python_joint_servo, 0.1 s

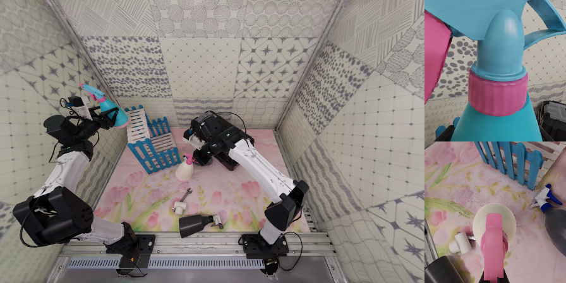R joints 39 100 107 -65 -23 -12, 292 14 272, 13 62 -78, 86 -46 -23, 5. L joints 26 90 76 24 49 -10, 464 394 412, 91 -40 12, -41 -91 6, 66. Camera -47 -60 802, 64 -1 -77, 0 -100 0
right.servo_j([0.683, 1.744, 1.865, -1.126, -0.408, -0.210])
right.gripper.move(0.005)
left.servo_j([0.459, 1.571, 1.328, 0.414, 0.860, -0.176])
left.gripper.move(0.066)

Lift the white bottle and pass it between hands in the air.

right.servo_j([0.681, 1.753, 1.896, -1.060, -0.414, -0.199])
right.gripper.move(0.000)
left.servo_j([0.459, 1.573, 1.333, 0.400, 0.855, -0.168])
left.gripper.move(0.024)
